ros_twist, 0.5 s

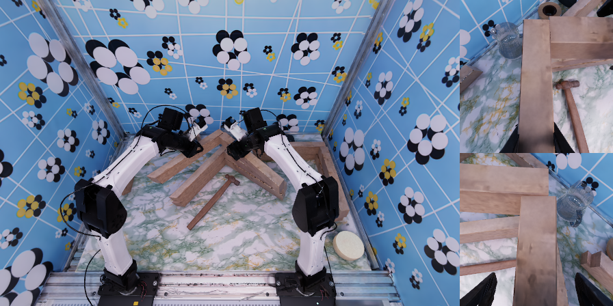R 452 -74 229, 46 43 -78, 71 -70 4, 79. L 447 82 233, 44 -47 -76, -73 -69 0, 30. Camera -118 -59 882, 64 1 -77, 1 -100 -1

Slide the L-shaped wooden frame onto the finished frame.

right_twist: {linear: {x: -0.063, y: -0.080, z: 0.075}, angular: {x: -0.01, y: 0.02, z: -0.06}}
right_gripper: {position: 0.080}
left_twist: {linear: {x: 0.005, y: 0.016, z: -0.002}, angular: {x: -0.01, y: 0.00, z: 0.04}}
left_gripper: {position: 0.000}
